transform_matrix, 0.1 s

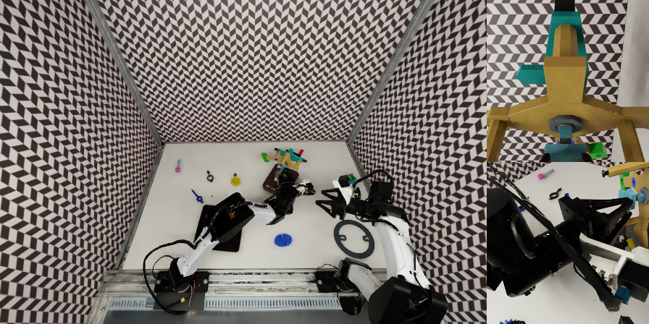R 242 -227 211, 50 79 -35, 78 -59 -20, 56. L 414 -122 146, 99 -13 -2, -2 0 -100, 19. Camera -120 56 881, 63 1 -78, 0 -100 -2
right matrix: 0.366 0.782 0.504 0.242 0.169 -0.589 0.790 -0.227 0.915 -0.204 -0.348 0.211; gripper: 0.056
left matrix: -0.129 -0.018 0.992 0.414 -0.992 0.001 -0.129 -0.122 0.001 -1.000 -0.018 0.146; gripper: 0.019

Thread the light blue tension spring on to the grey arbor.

right matrix: 0.365 0.783 0.504 0.242 0.169 -0.588 0.791 -0.227 0.916 -0.204 -0.346 0.211
left matrix: -0.131 -0.020 0.991 0.421 -0.991 0.020 -0.131 -0.127 -0.017 -1.000 -0.023 0.145; gripper: 0.000
